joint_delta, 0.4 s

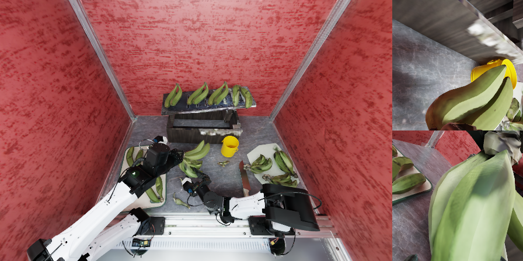R joints 79 102 34 60 46 -28, 202 76 148, 84 54 -10, 49 -66 58, 52. L joints -34 54 47 -27 -3 -56, 268 133 230, 71 -42 -56, 9 -74 67, 25. Camera -51 59 797, 63 -1 -77, 0 -100 1

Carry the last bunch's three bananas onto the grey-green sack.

R494502513495498500476 L496500500499496497489
